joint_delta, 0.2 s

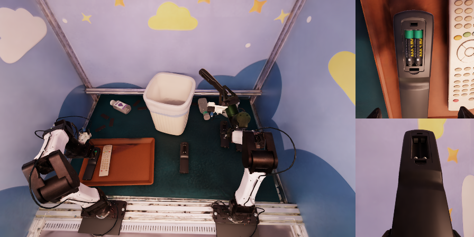R joints 0 111 56 84 -21 -84, 506 -257 320, 83 35 44, -44 -9 89, 48. L joints 33 87 61 -61 3 31, 228 444 102, 7 0 -100, 2 -100 0, 67. Camera -123 -55 895, 61 3 -79, 4 -100 -1

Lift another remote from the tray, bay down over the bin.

R520425401485591597455 L500500500500500500499
